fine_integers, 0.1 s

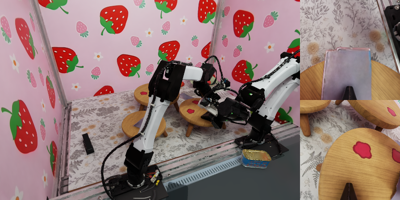R 124 -76 123, 78 32 -54, 57 -72 40, 0. L 188 -194 129, -11 -61 -78, -98 17 0, 0. Camera -410 397 612, 81 -30 -51, -35 -94 -1
12427,-7600,12332,24482,11550,14876,0,18825,-19433,12891,16495,-19707,5780,0

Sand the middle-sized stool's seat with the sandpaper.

12046,-7766,11468,24537,11972,14367,0,16200,-18220,11404,16698,-19938,4766,0
